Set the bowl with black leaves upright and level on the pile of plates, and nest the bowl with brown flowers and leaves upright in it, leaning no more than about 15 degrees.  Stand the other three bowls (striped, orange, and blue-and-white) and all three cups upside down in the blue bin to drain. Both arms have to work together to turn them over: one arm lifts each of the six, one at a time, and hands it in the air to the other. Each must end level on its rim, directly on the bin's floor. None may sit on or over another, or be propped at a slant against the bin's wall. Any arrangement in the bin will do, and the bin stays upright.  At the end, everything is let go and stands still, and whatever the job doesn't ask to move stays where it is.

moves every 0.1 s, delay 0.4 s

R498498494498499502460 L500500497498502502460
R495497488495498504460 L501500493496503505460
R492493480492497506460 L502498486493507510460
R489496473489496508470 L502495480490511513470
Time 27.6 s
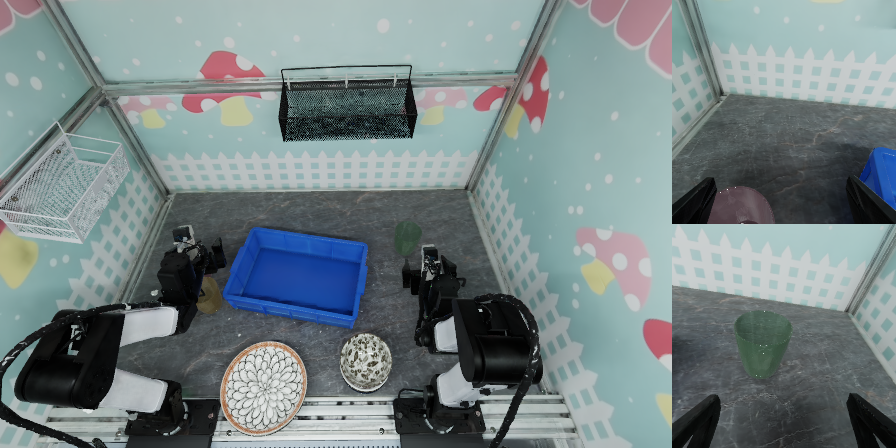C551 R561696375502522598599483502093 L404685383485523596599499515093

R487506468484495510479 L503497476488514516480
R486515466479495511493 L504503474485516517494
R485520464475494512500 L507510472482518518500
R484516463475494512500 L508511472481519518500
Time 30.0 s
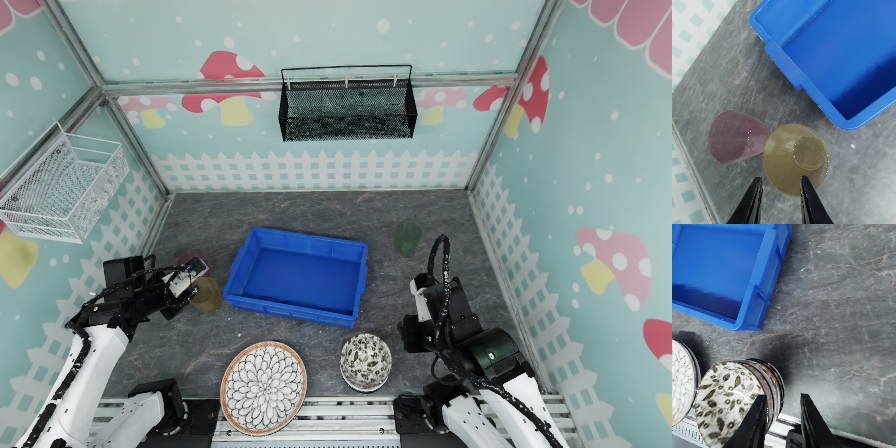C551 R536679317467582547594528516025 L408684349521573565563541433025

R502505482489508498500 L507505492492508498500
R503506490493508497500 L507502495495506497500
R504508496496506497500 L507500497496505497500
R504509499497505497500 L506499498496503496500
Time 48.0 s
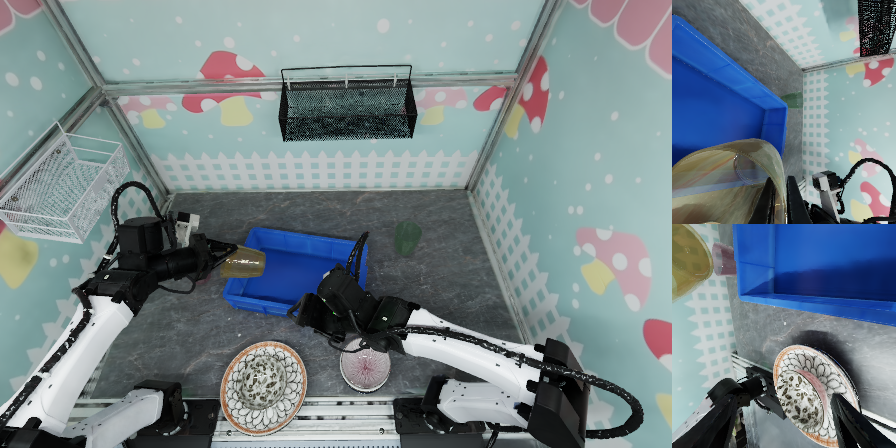C551 R478677323429564530565575493077 L440656357570543556551414503006

R498468531507498524500 L515486511503505485496
R499471533508499524500 L516485512503505485496
R499471533509498524500 L516483512503506484496
R499472529510498522500 L516483511503506485496
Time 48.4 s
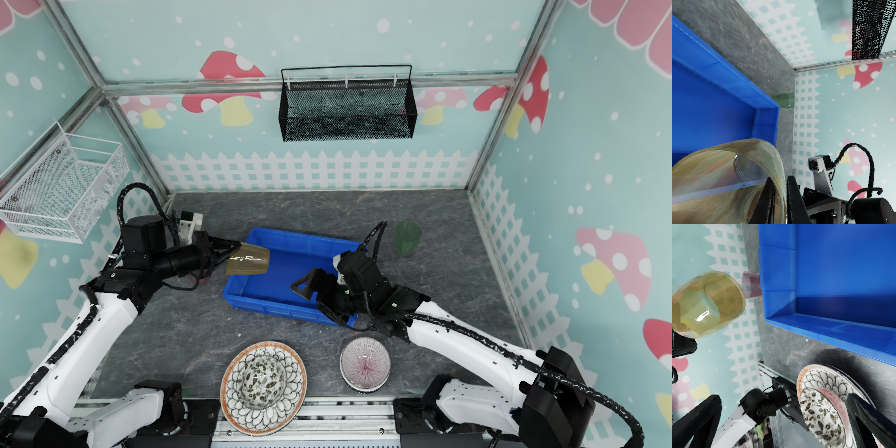C551 R480672335421551534551586489092 L442656359574538555543410504006

R500469530512498523500 L516483511503506484496
R500468529513498523500 L517482510503507484496
R500470524513498520500 L515483509504506486496
R499470519513498518500 L513483508504506487496
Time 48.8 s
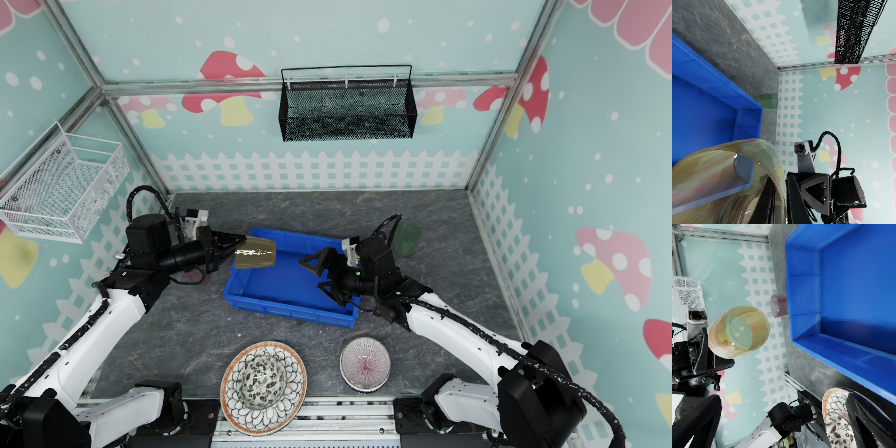C551 R483668350415534540532594488092 L446654363580527554529404504005

R498469514513497517500 L512484506504505489496
R498472513512498516500 L511485505504505490496
R500475512511498513500 L510487504504504491496
R500477506511498511500 L508490503503504493496
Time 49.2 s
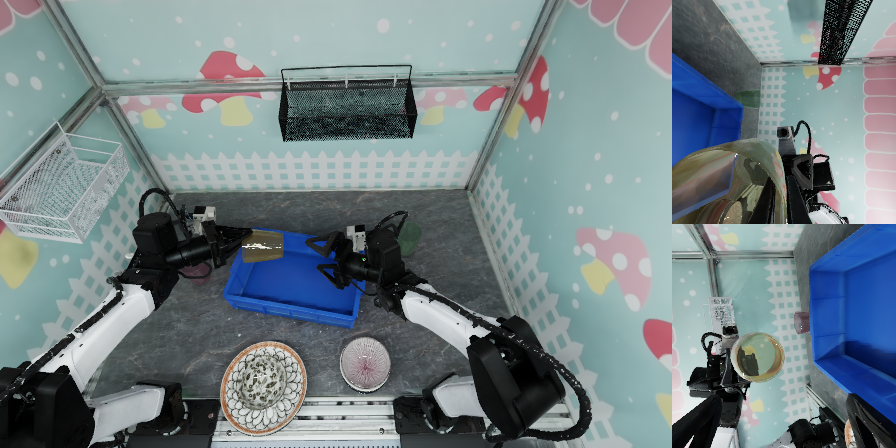C551 R483665360412519544516598491092 L449652366584516551516401504005

R497477501510497508500 L507492502503503495496
R494478499510496507500 L506493502503503496496
R492481498509496505500 L506494501502503496496
R491481499509496505500 L505496502502503497496
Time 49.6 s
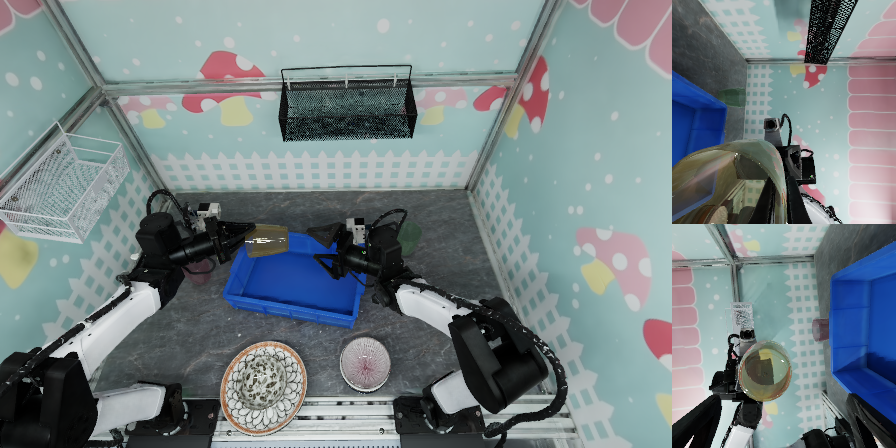C551 R483662365411509545507600493092 L451650368586509550509400502005

R489479498509495505500 L505497502502503497496
R489479497509495505500 L505498501502502497496
R491480496509496504500 L505498501502502498496
R494481495509496504500 L504499500
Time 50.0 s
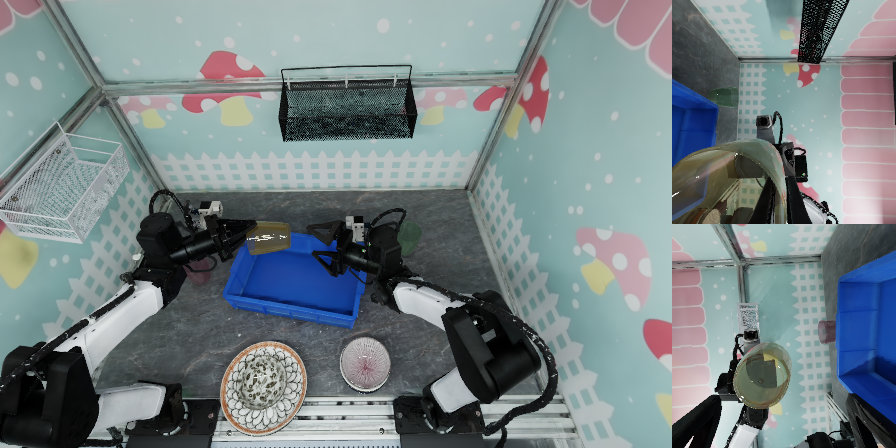C551 R482662366411506545504600494092 L452648368587505549505400501005

R496481495508497504500 L503498501
R496481495508497504500 L503498501
R496482495508497504500 L502498500
R496482495509497504500 L501498500
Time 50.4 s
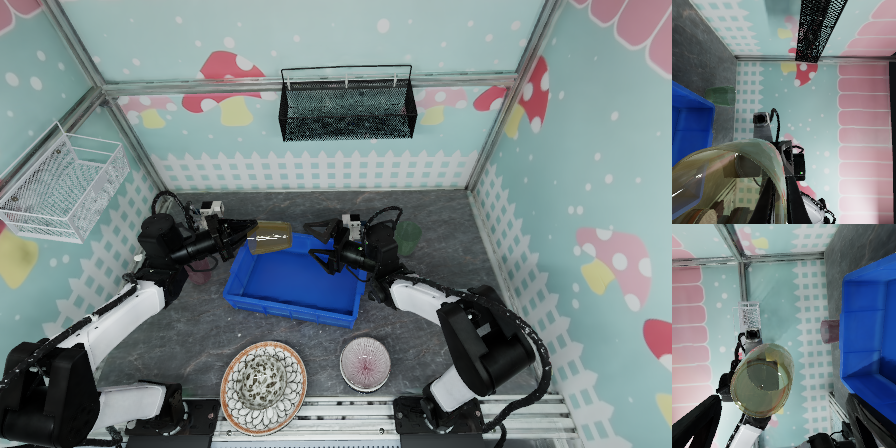C551 R480661367410505543503600495092 L452648369587504549504400501005

R497483496508497503500
R498487497506498502500
R499492498504499501500
R500497498
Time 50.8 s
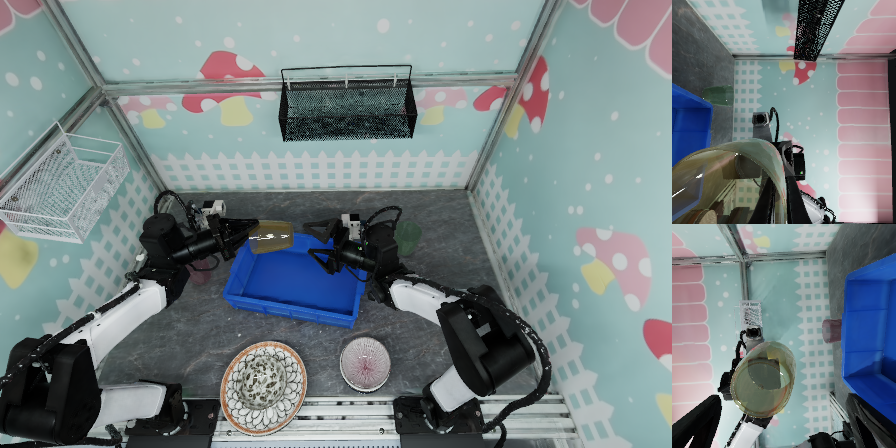C551 R479660366409503542501600497092 L453648369588502548503400500005

hold
hold
hold
hold
